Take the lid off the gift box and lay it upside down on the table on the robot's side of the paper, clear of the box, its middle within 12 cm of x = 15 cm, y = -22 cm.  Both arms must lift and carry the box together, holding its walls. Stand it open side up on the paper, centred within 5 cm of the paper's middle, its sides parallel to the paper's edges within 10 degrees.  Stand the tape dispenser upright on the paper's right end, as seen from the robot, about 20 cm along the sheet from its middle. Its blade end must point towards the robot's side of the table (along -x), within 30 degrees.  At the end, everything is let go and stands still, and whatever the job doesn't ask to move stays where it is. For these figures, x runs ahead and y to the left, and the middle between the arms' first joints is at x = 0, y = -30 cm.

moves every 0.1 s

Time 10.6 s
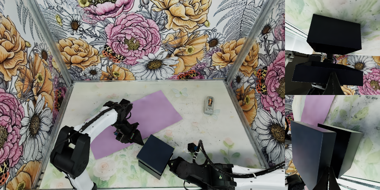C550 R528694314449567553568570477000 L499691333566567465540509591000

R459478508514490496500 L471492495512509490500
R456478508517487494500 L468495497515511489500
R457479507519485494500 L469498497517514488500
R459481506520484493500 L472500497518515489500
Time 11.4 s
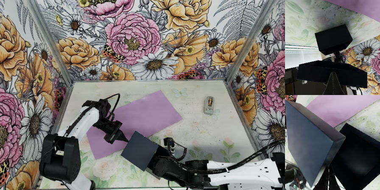C550 R510692317451567556586549517000 L481687335572565476556467576000

R464486505519483491500 L476505493518516491500
R465487505520483491500 L477506492517516491500
R467488506520484491500 L478507490516517492500
R469489506520484491500 L479508489516517492500
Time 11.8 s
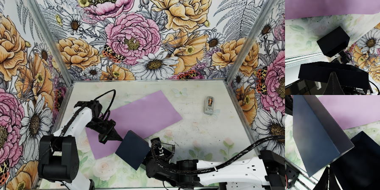C550 R503693317450566556586532539000 L475687337574565481562446557000

R470490506520484491500 L479509488516517493500
R471490506520485491500 L479511487515516493500
R472491507520485490500 L480512487514516494500
R473492507520486490500 L480513487514516494500
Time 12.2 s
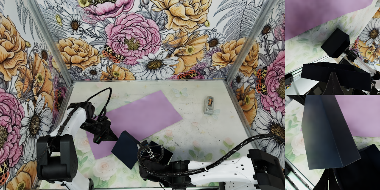C550 R496694317449565556580512558000 L469688338576564486564432534000

R475493507520486490500 L481514486513517494500
R476493507520486489500 L482515485513517494500
R477494507519486489500 L483517485512517495500
R478495507519487489500 L483517484512517495500
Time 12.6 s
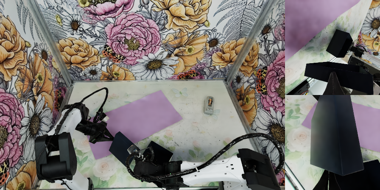C550 R491696317449565557569491572000 L464690339577563490564423509000

R479496507519487489500 L484518484512516495500
R480497507519487489500 L485519483512516495500
R480498506519486488500 L485519483512516496500
R480498504519486489500 L487519483513517496500
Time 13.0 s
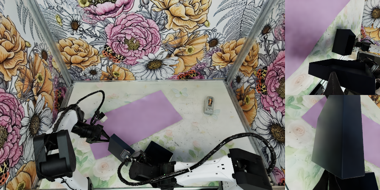C550 R488698318451564559555470578000 L459693339579561492560421485000

R479498503519485489500 L487520484513517496500
R480499502518485489500 L488521483513517496500
R480499503518485489500 L488522483513517496500
R481500503518486489500 L489522482513516496500
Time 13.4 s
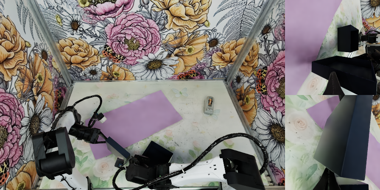C550 R485701319451563560534450580000 L456696339580560495554426460000

R482500502518486489500 L490521482513516496500
R483501502518486489500 L492521481513516497500
R484502501517486488500 L493521481513516497500
R486504501517486488500 L494522480513516496500
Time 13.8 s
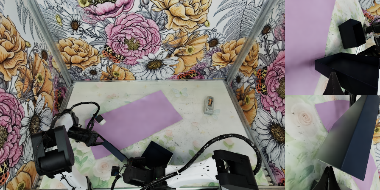C550 R482704318450562561515437576000 L454699339580560497547435440000

R486504501517486488500 L494523480513516496500
R489507501517486487500 L495522478512516496500
R491509501517486485500 L497521477511516495500
R491509497513491490500 L496518471505512496500
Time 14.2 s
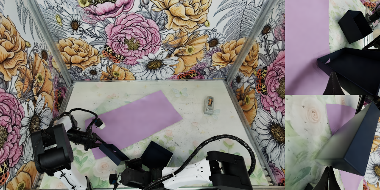C550 R479707318449560562491425565000 L452704338581559499535452420000

R490508492509495495500 L495516466498508497500
R489511486505499498500 L493516461493505497500
R489515484503501499500 L492519457491504498500
R490519485502503500500 L491522456489504499500
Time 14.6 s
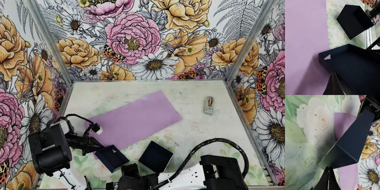C550 R475709312447558561484422560000 L449708334582557503533457416000

R492522487501504501500 L491525455488505499500
R496525492501505501500 L493528457487506500500
R498527495501506501500 L494530458487506499500
R501527498501506500500 L496529461487506500500
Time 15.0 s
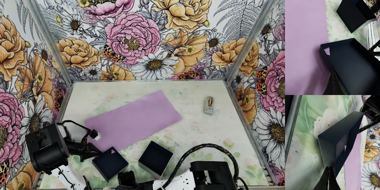C550 R471715306446558561483422560000 L446714330582557503533457416000

R502525501501506500500 L497527463487505500500
R505520504501506500500 L499522466488505500500
R506517505501507500500 L500519467487505499500
R514514503501507500500 L495514474487505499500
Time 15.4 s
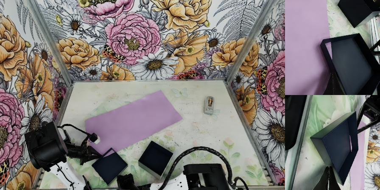C550 R470720305446558560484422561000 L445719328582557503533458416000

R521514501502506500500 L490511478486505499500
R526514500502506499500 L487508482487504499500
R531518499501505496500 L487507483488504500500
R534512497501504493500 L485499486491504501500
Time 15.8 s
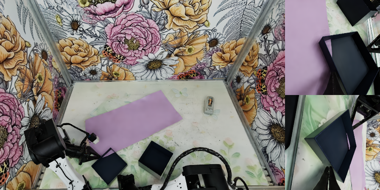C550 R471719305444554563491421560000 L444719328583556498530452418000

R535502495500503492500 L484491490493503501500
R532501494500502492500 L486493490494503501500
R529506494500502491500 L489497487494502501500
R529517496500502489500 L492502485494503501500
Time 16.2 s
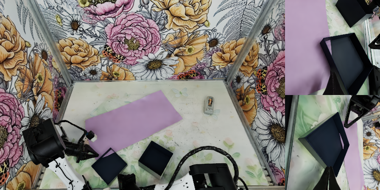C550 R471713305442551564496420560000 L442716328583555496529450418000

R530525498500502487500 L492504486495502502500
R530526498500501487500 L492505487496502502500
R530526497500501487500 L492506488496502503500
R527523498500501487500 L493505489496502502500
